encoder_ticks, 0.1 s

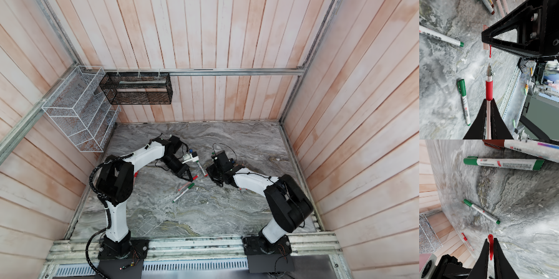R joints 34 92 49 -9 -6 87, 321 -68 68, 45 43 -78, -63 -47 -62, 9. L joints -27 117 88 -65 46 19, 275 28 92, -37 -62 -70, -55 -46 70, 8. Camera -122 -56 889, 63 -2 -78, -3 -100 0
2430,3089,2606,1948,1978,3042,9,1744,3378,3049,1313,2570,2259,8

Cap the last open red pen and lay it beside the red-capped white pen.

2436,3065,2595,1994,1997,3049,0,1744,3381,3049,1312,2575,2263,0
